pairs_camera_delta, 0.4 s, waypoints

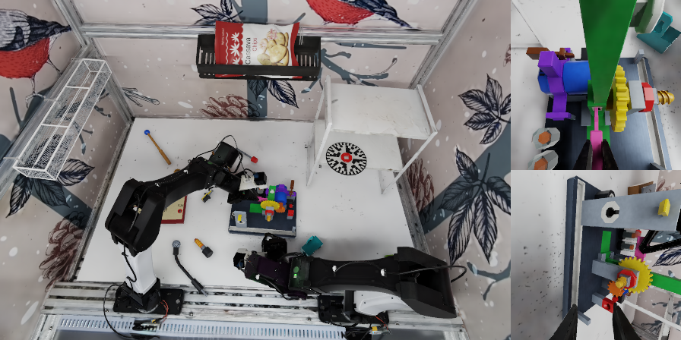R 41 216 849, -17 -32 93, -4 -94 -33, 31. L 0 91 932, 71 45 54, -11 83 -55, 9. Camera 932, 0 -54 -84

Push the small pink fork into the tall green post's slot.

R: position x=+0 y=+0 z=+0 rotation rx=-0.1 ry=-0.1 rz=+0.0 grip=+1 | L: position x=+0 y=+2 z=+0 rotation rx=-0.7 ry=-1.2 rz=-0.3 grip=-9
